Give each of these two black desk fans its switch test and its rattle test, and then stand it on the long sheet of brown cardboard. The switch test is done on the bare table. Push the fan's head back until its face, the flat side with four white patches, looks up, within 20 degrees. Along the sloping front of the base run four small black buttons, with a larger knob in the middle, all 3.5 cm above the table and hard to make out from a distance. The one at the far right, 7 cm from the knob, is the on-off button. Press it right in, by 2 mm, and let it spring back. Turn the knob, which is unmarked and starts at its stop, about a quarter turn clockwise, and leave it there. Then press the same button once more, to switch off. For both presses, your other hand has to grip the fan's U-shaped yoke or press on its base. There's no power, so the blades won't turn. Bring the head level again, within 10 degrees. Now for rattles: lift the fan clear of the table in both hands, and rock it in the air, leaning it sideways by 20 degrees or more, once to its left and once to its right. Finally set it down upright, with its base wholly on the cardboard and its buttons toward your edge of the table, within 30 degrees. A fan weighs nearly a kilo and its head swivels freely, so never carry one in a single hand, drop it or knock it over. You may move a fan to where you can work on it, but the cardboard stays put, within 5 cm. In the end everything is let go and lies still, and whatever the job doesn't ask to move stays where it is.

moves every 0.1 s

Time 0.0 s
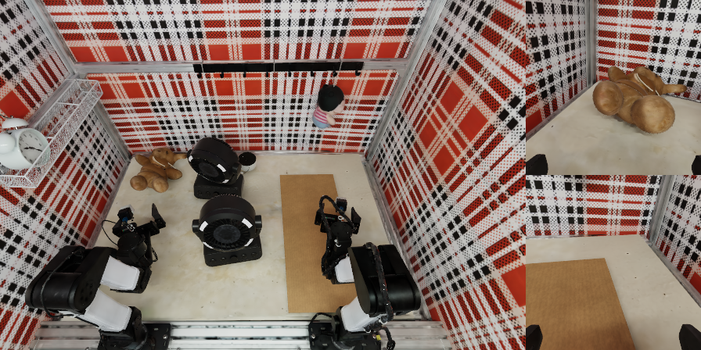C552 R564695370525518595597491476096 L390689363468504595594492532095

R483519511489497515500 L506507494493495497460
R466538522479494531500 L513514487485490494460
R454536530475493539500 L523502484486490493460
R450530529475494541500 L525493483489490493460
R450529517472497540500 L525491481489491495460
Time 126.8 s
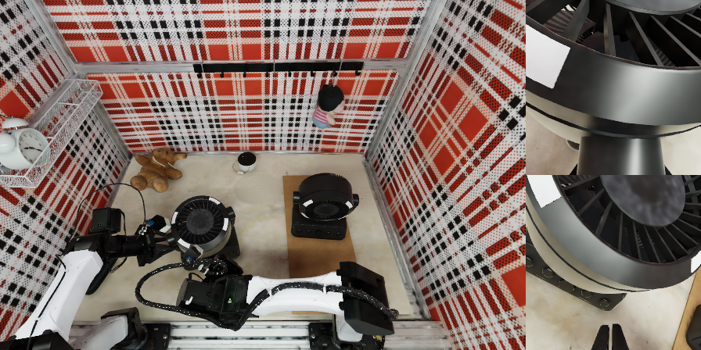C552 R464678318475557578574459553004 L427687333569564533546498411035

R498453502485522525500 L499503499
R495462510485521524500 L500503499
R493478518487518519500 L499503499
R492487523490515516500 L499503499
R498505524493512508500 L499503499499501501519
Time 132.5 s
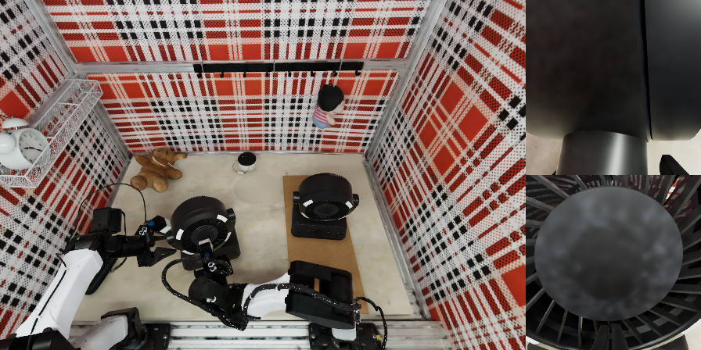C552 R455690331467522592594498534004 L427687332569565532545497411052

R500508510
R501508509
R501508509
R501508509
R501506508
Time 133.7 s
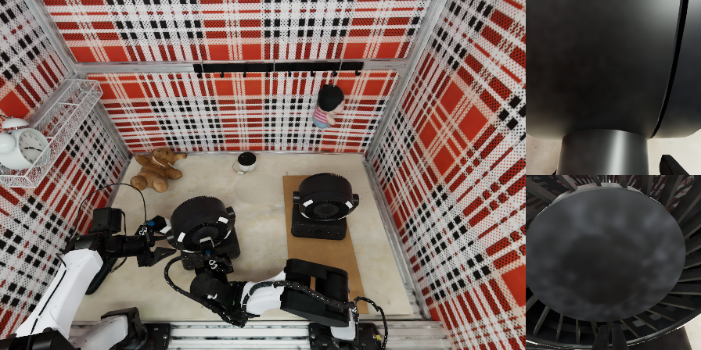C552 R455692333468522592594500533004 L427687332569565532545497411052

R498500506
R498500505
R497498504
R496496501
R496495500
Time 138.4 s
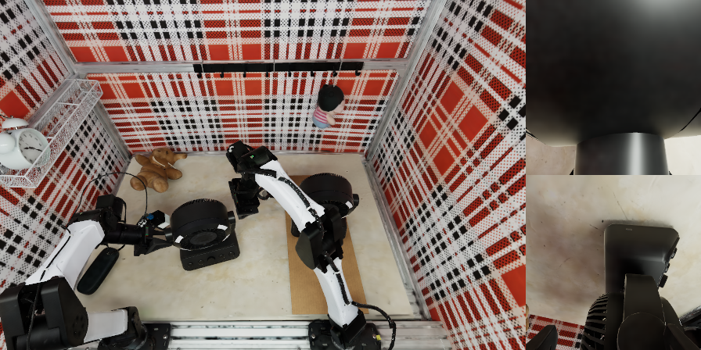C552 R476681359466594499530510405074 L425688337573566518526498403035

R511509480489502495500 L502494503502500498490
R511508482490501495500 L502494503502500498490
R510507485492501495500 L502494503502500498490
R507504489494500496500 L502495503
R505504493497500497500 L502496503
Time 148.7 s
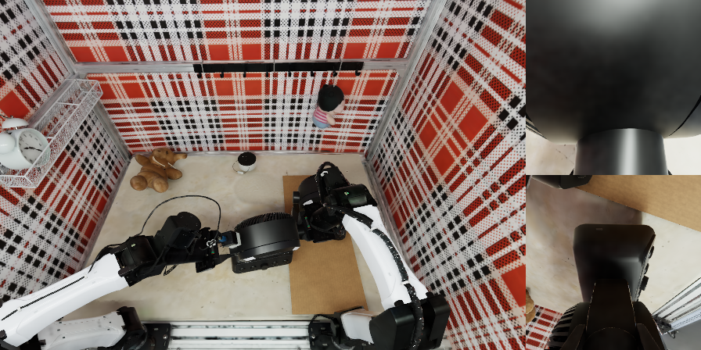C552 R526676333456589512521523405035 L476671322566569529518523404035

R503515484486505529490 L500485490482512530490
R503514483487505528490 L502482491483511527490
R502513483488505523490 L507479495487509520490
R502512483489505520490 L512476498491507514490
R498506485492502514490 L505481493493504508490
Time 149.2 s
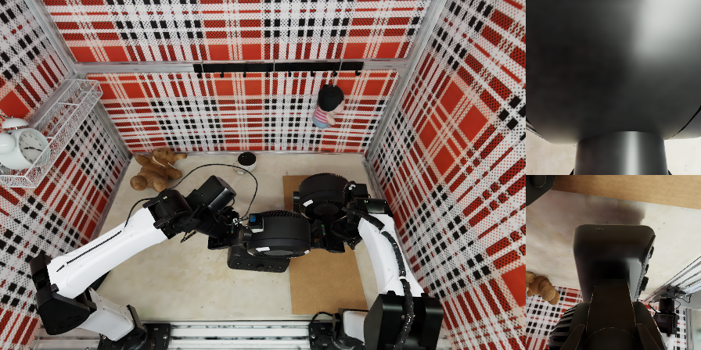C552 R531683330436577510502514401035 L483664327546588512501514401035

R494502488494500510490 L499484490495501503490
R492499490495498507490 L495487487496499500490
R492498491495497506490 L495487488496499499490
R492498491495497506490 L495487488496499499490
R492498491495497506490 L495487488496499499490
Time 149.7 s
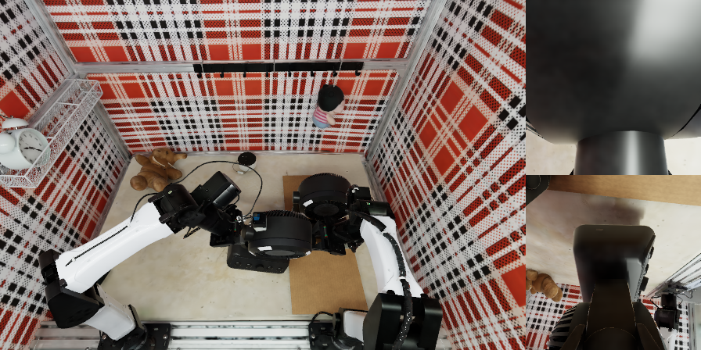C552 R531683329434575510501514401035 L484663327544589511499513401035

R493498492495498505490 L495489489496499499490
R495500493495498504490 L496492491497499499490
R496500494496499503490 L497494493
R497500496497499502490 L498495495
R498500497 L498495497
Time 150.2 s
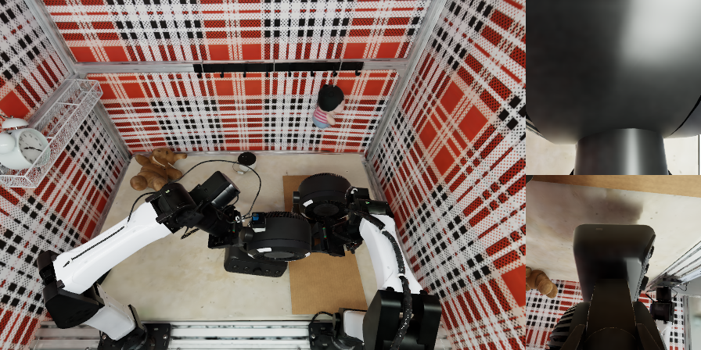C552 R530683328432573506503511401035 L483662325544590508500509400035

R499500499 L499495498
R499500499 L499496499
L499496500
L500497500
L500497501
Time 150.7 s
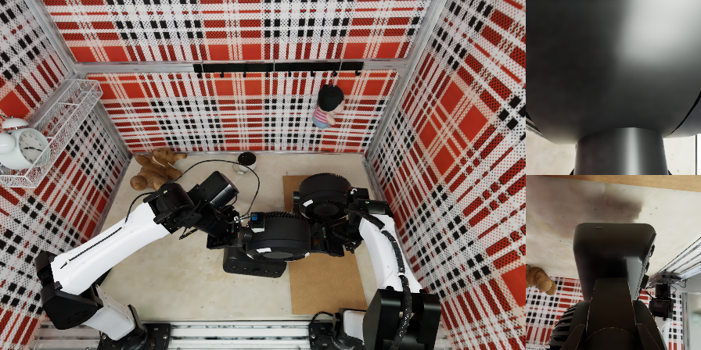C552 R529682327430572505503511401035 L483661324544589508501509400035

L501498501
L501498501
L501498501
L501498501
L501498501
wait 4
R516502494497501491490 L519496507503503488490
R530503487495502482490 L538493513505506476490
R545499487495502476490 L550502516504507469490
R556495489497503471490 L559508521505506466490
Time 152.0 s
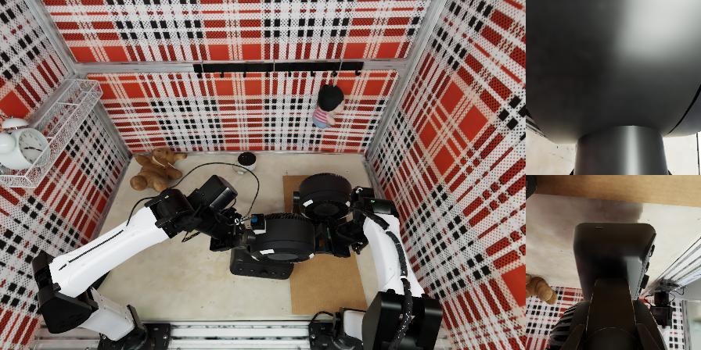C552 R536681326438578506502509400035 L487665324554584506498508400035

R563495492498501471490 L565513521504504467490
R565496493498499472490 L567515518503502469490
R565498494498498476490 L567517513500499474490
R567502496497497478490 L568523510497497479490
R564505497496496482490 L565523506496495484490
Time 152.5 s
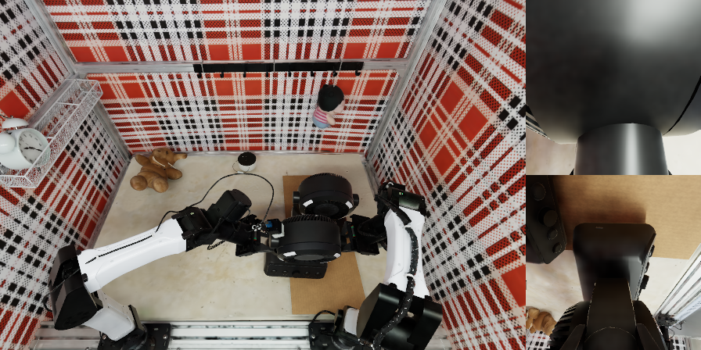C552 R556679326457590508501510400035 L506674326573569504497509400035

R560505498495496484490 L561522502495494487490
R551505499495496488490 L552519499495494490490
R544504500495498490490 L546516498496495493490
R532502501496499491490 L534511500497497494490
R522500500498501492490 L524507502498498495490
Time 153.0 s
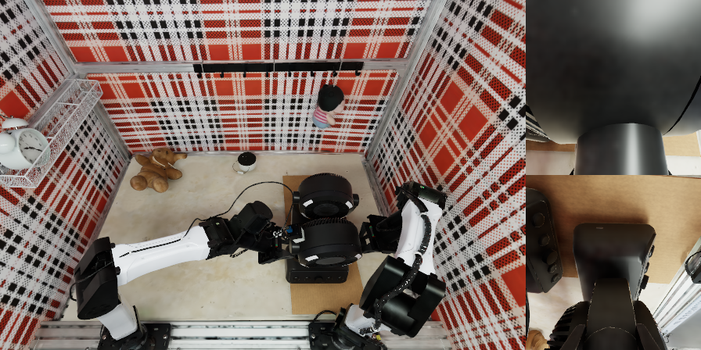C552 R570682326462593502506504400035 L519679324576565504502504400035

R516498500499502493490 L517505503499499496490
R514497499499502493490 L516504503500499496490
R514497500499502493490 L516504503500499496490
R514497500499502493490 L516505503500499496490
R513498500499502494490 L514504503500499496490
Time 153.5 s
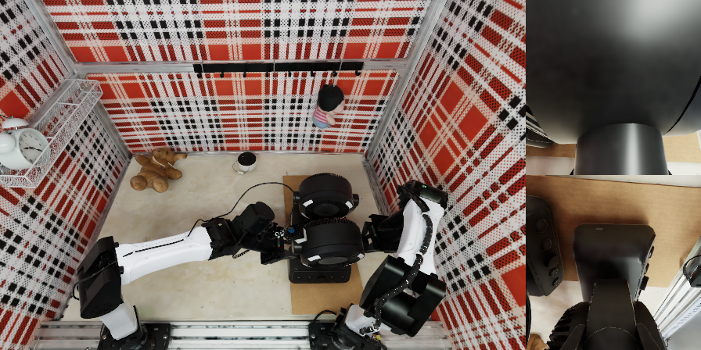C552 R572681326465594502506504400035 L521680324577563504502504400035

R508500499498502496490 L510504503
R504501500499502498490 L506502502
L503500502
L501499503
L501499503
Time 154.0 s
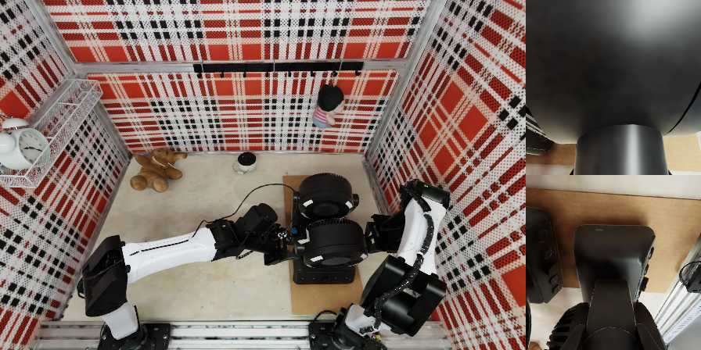C552 R574681326468595501506503400035 L523681324578562503502503400035

L500498503
R500499500500501499490 L502501503501501498490
R502499498500501497490 L503503503501502496490
R503499497500502496490 L504504502501503495490
R503498496500502496490 L504505502501503495490
R500499497500502496490 L501507501501503494490
R497501498500501496490 L498509501501502494490
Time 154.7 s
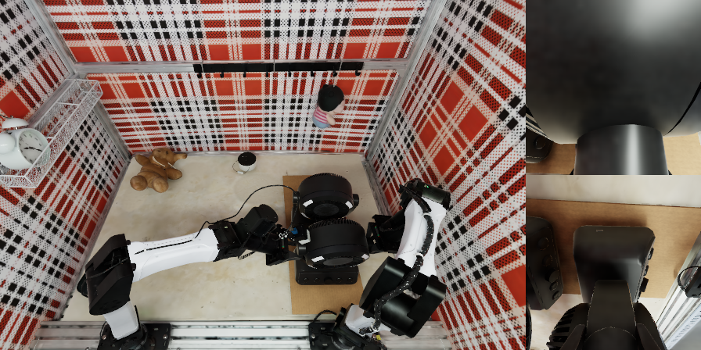C552 R576681325473596501505502400035 L524683324581559502501503400035

R497504499499501497490 L496512501500502495490
R496507500 L494513501500502497490
R496508500 L494513501
R498509500 L496513501
R499510501499501502490 L497514502500502500490
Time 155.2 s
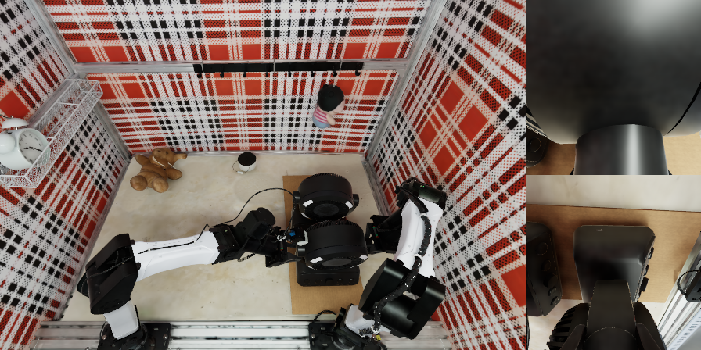C552 R575682326476597500505501400035 L524686324582557501501502400035

R499508501 L497512501
R499510501499501503490 L497511501500502502490
R499511500499500504490 L497510501500501503490
R499511500499500504490 L497509500500501503490
R498511500499500504490 L497509500500501503490
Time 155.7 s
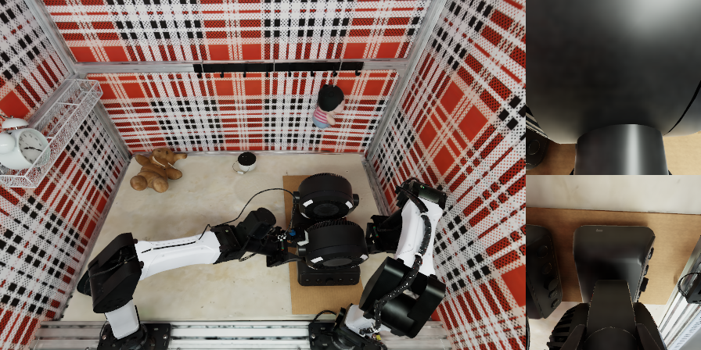C552 R576683326476597500505501400035 L525686324583556501500501400035

R498511500499500504490 L497509500500501503490
R498510500499500504490 L496509500500501503490
R498510500499500504490 L496509500500501503490
R498510500499500504490 L496509500500501503490
R497509500499500503490 L496509500500501503490
R497507499 L496510500499501503490
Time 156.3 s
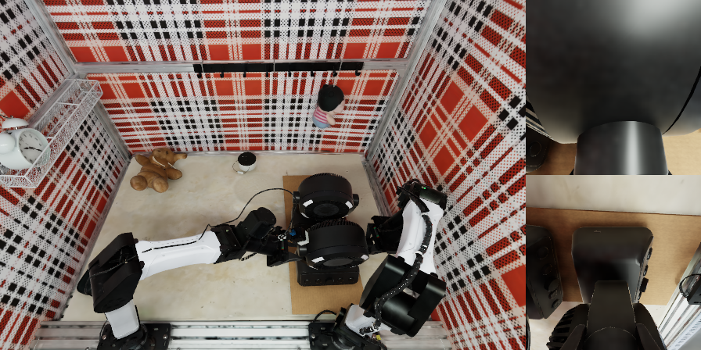C552 R576684326474597501505502400035 L525686325583556501500502400035

R497506499 L496509499499501503490
R497505498 L496510499499501503490
R497505498 L496510499499501503490
R497505498 L496509498499501503490
R497505498 L496509498499500503490
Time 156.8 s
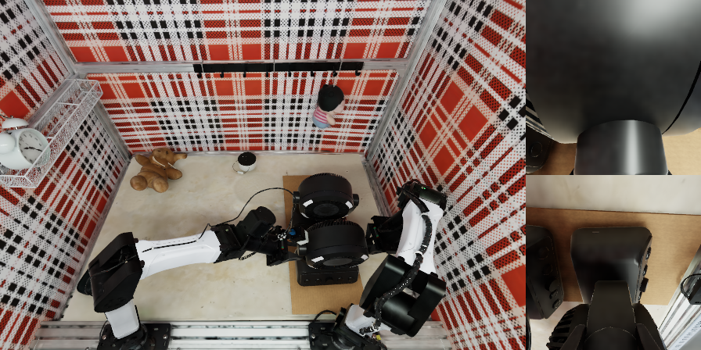C552 R576685326474597501504502400035 L525686325583556501499503400035

R497505498 L496509498498500504490
R497505498 L496509498499500504490
R497505498 L496509498499500503490
R497505498 L496509498499500503490
R497505498 L497509498499500503490
R497505498 L497508498499500503490
R497505498 L497508498499500503490
R497505498 L497508498499500503490
R497505498 L497508498499500503490
R498502501499500501514 L498504501500500501514
R500500504500500500505 L499500503501501500505
R499500504500499500539 L498501502501501500539
R499498504503494500531 L498501500496499500530
R500491503507492499518 L492499498493498500518
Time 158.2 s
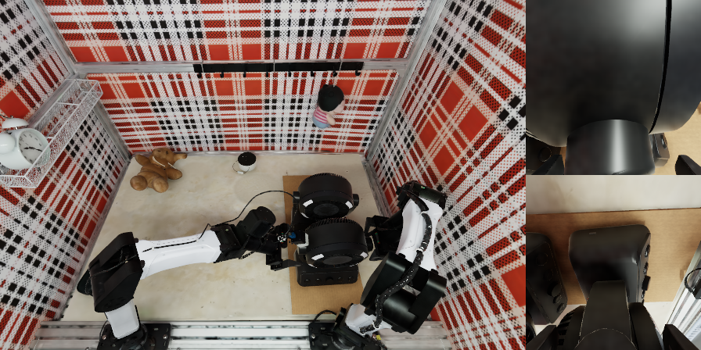C552 R576685326473596499497499400073 L525686325583556502494511401073

R501486502511491499500 L486496497491498501500
R501479502516490498500 L476491496490498501500
R500472502521490498500 L467485494490497501500
R504466502523491493500 L456479495490496501500
R509463502524492490500 L451476495490496500500
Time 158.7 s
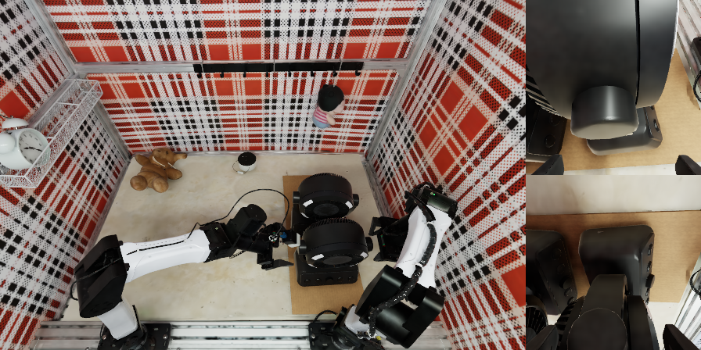C552 R578680325476596512493510401073 L518682325583556500492512401073

R512462504523491483500 L449480494489497501500
R512461507522490477500 L448485492488497502500
R507461509521488474500 L450485495488496501500
R505461510520487474500 L452483496489494500500
R505470511516488479500 L465488496489495500500
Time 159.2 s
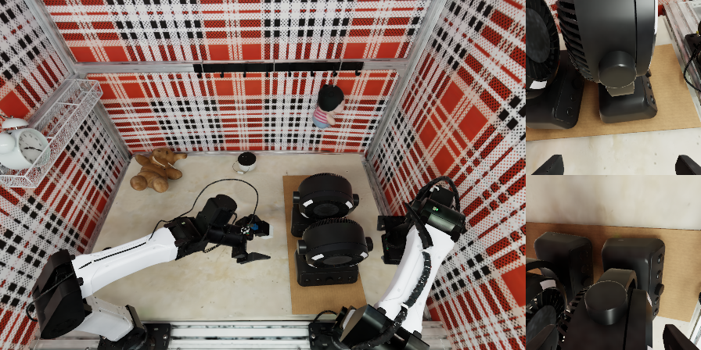C552 R580669323493596528497528404073 L502674326584554502494513401073

R507479512512490485500 L479495494489496501500
R507486512508490489500 L488504492488497502500
R506488513507490491500 L491507493487496502500
R505488512507490491500 L492505494488496501500
R505488513507490491500 L492505495488496501500
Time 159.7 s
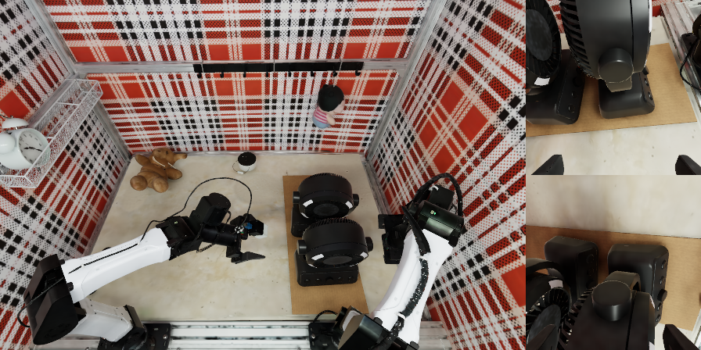C552 R580667323500595532500532405073 L499672325584555501493513401073

R505489511507491492500 L493503496489495501500
R503492507505492494500 L494500498491495500500
R502495503503493496500 L497498498493496499500
R500497501502495497500 L499498499495497499500
R499498500501497499500 L500500501497498500500
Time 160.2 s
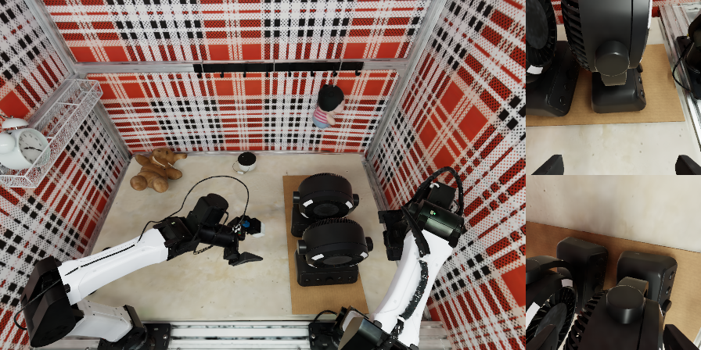C552 R582664326503593537509537407073 L497672324583555500497504400073

hold
hold
hold
hold
hold
